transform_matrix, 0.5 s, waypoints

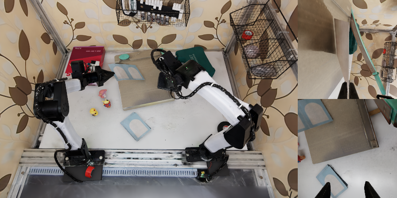R 270 -105 247, 43 18 -88, -11 -96 -25, 44. L 429 172 145, 43 -85 -30, 13 -27 95, 1. Camera -185 -30 919, 50 0 -87, -3 -100 -2
right matrix: 0.897 -0.109 0.429 0.270 -0.204 -0.962 0.182 -0.105 0.393 -0.251 -0.885 0.247; gripper: 0.044
left matrix: 0.895 0.133 0.426 0.429 0.446 -0.273 -0.852 0.172 0.003 0.953 -0.304 0.145; gripper: 0.001

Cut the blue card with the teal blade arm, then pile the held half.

right matrix: 0.896 0.089 0.435 0.303 0.061 -0.995 0.077 -0.145 0.440 -0.043 -0.897 0.287; gripper: 0.045
left matrix: 0.980 0.064 0.187 0.424 0.197 -0.341 -0.919 0.111 0.004 0.938 -0.347 0.118; gripper: 0.000
